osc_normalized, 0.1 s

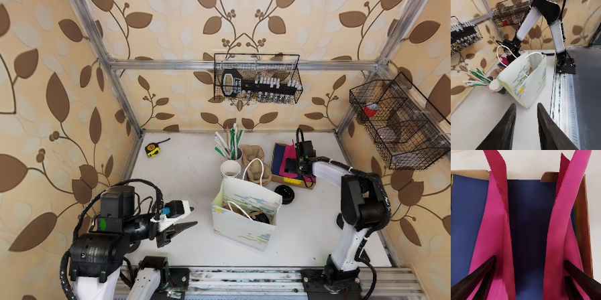R 454 -270 51, 52 -12 -85, -22 -98 0, 91. L 98 164 344, 37 -83 -43, -93 -32 -19, 30. Camera -120 68 893, 63 1 -77, 1 -100 0

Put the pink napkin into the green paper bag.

[0.000, 0.000, 0.000, -0.004, 0.005, 0.000, -1.00, 0.000, 0.000, 0.000, 0.000, 0.000, 0.000, 0.35]
